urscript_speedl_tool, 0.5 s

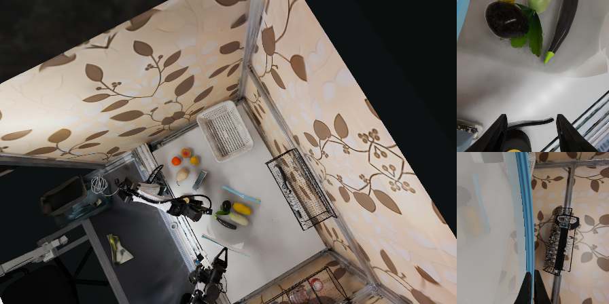R -14 1071 -367, 38 30 88, 12 -95 28, 3. L -162 1289 -209, 37 91 -19, -16 -14 -98, 56. Camera 1404, 0 99 11, 100 0 0

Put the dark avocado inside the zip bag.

speedl(in_tool([-0.005, -0.044, 0.212, 0.60, 0.00, 0.01]), a=5) # right
rq_move(255) # right
speedl(in_tool([-0.042, 0.012, -0.031, -0.04, 0.19, -0.05]), a=5) # left
rq_move(150) # left
